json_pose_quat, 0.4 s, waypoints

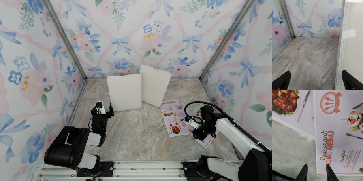R 178 -323 52, -2 1 -100, 62 -79 -2, 33. L 358 303 117, 98 14 -15, 13 -99 -3, 92. Camera -51 74 797, 63 0 -78, 0 -100 0
{"right": {"position": [0.178, -0.323, 0.052], "rotation": [0.006, -0.945, -0.327, 0.008], "gripper": 0.033}, "left": {"position": [0.358, 0.303, 0.117], "rotation": [0.054, -0.758, -0.043, -0.648], "gripper": 0.092}}

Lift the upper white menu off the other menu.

{"right": {"position": [0.174, -0.328, 0.007], "rotation": [0.003, -0.943, -0.332, -0.001], "gripper": 0.032}}
